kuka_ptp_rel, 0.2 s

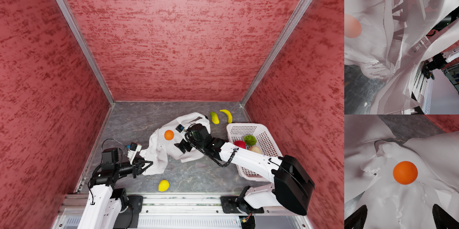R joints 43 87 53 -5 -6 -12, 304 6 145, 49 60 -63, 82 -56 11, 87. L joints 8 37 20 -36 70 8, 160 165 161, 33 -90 -28, -62 -43 65, 14. Camera -51 57 799, 63 0 -77, 0 -100 1

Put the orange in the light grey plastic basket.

R: PTP_REL {A1 -0.28, A2 2.43, A3 -0.21, A4 2.74, A5 -0.98, A6 -1.01}
R: GRIP(87.0)
L: GRIP(0.0)
